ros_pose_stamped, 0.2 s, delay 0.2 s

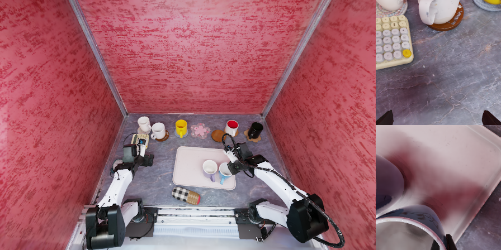R 237 -205 95, 34 21 -92, 50 -86 -1, 8. L 295 301 111, 68 -13 -72, -18 -98 0, 91. Camera -149 37 928, 64 1 -76, 1 -100 0
right_pose: {position: {x: 0.2375, y: -0.2046, z: 0.0953}, orientation: {x: -0.945, y: -0.255, z: -0.195, w: 0.058}}
right_gripper: {position: 0.0077}
left_pose: {position: {x: 0.2949, y: 0.3007, z: 0.1108}, orientation: {x: 0.923, y: -0.085, z: 0.372, w: 0.036}}
left_gripper: {position: 0.0914}

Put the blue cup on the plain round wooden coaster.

right_pose: {position: {x: 0.2409, y: -0.2064, z: 0.1425}, orientation: {x: -0.945, y: -0.251, z: -0.201, w: 0.053}}
right_gripper: {position: 0.0000}
left_pose: {position: {x: 0.2949, y: 0.3006, z: 0.1107}, orientation: {x: 0.923, y: -0.085, z: 0.372, w: 0.036}}
left_gripper: {position: 0.0922}
